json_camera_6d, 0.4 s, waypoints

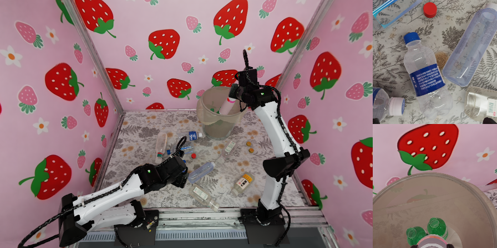R 257 -170 769, 7 -32 94, 97 23 1, 24. L -40 238 732, 29 17 94, 89 30 -33, 84. Camera 883, -1 -64 -77
{"right": {"position": [0.257, -0.170, 0.769], "rotation": [0.221, -0.918, -0.329, 0.973, 0.231, 0.008], "gripper": 0.024}, "left": {"position": [-0.040, 0.238, 0.732], "rotation": [0.341, -0.938, 0.060, 0.893, 0.304, -0.331], "gripper": 0.084}}

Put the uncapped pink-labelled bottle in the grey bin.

{"right": {"position": [0.254, -0.143, 0.868], "rotation": [0.195, -0.967, -0.163, 0.972, 0.213, -0.100], "gripper": 0.000}, "left": {"position": [-0.031, 0.261, 0.736], "rotation": [0.057, -0.998, 0.035, 0.997, 0.055, -0.052], "gripper": 0.085}}
